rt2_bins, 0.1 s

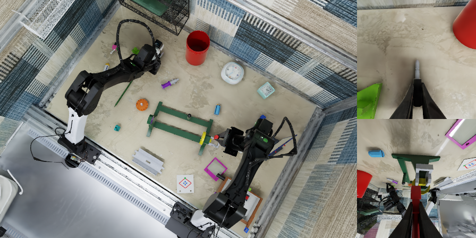R 343 -207 170, -9 61 -78, -97 -23 -7, 13. L 541 231 15, 62 -3 -78, -4 -100 0, 14. Camera 163 -126 1189, 16 9 -98, 53 -85 0

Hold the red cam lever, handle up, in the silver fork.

0 129 128 128 128 128 128 255 128 128 128 128 128 128 255
